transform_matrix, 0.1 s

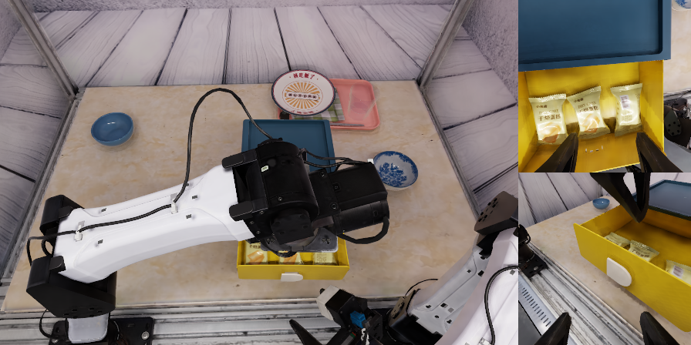R -4 -95 200, 71 59 -38, 63 -77 -2, 62. L 108 -84 251, 33 -19 -93, -10 -98 17, 53. Camera -117 -8 747, 57 -2 -82, -3 -100 0
right matrix: 0.304 0.633 0.712 -0.004 0.227 -0.774 0.591 -0.095 0.925 -0.018 -0.379 0.200; gripper: 0.062
left matrix: 0.940 -0.099 0.327 0.108 -0.037 -0.981 -0.191 -0.084 0.339 0.168 -0.926 0.251; gripper: 0.053

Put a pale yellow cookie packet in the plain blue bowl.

right matrix: 0.286 0.635 0.717 -0.003 0.244 -0.772 0.586 -0.098 0.927 0.007 -0.376 0.196
left matrix: 0.925 -0.047 0.377 0.105 0.039 -0.975 -0.217 -0.076 0.378 0.216 -0.900 0.270; gripper: 0.052
